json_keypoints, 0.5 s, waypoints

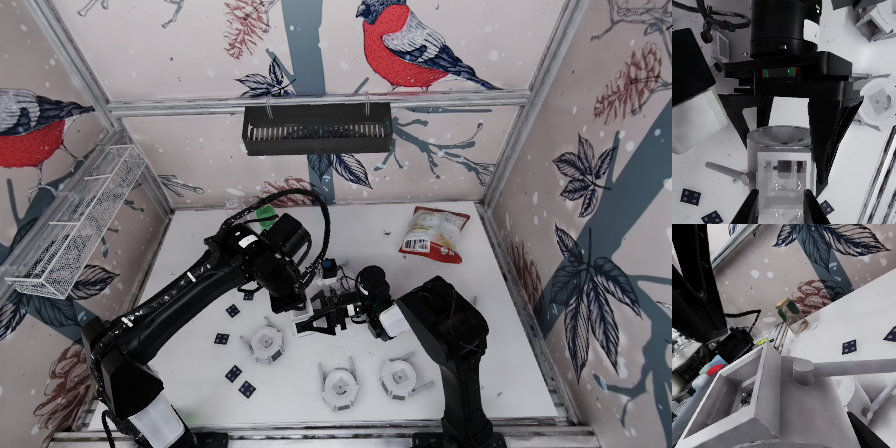R 255 35 143, -26 96 -1, 78 21 -59, 78. L 258 40 220, 7 -28 -96, -96 -27 0, 28. Camera -97 -62 895, 65 2 -76, 0 -100 -3
{"right": {"points": [286.5, -80.3, 143.9, 216.9, 25.4, 171.6, 292.9, 45.5, 113.8]}, "left": {"points": [248.8, 73.4, 334.5, 234.6, 33.2, 219.9, 280.5, 45.8, 219.7]}}

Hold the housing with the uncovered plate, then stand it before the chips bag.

{"right": {"points": [286.6, -80.3, 143.0, 221.4, 26.5, 167.4, 288.4, 44.4, 116.7]}, "left": {"points": [247.0, 76.8, 318.7, 235.2, 37.7, 203.9, 275.9, 49.3, 203.6]}}
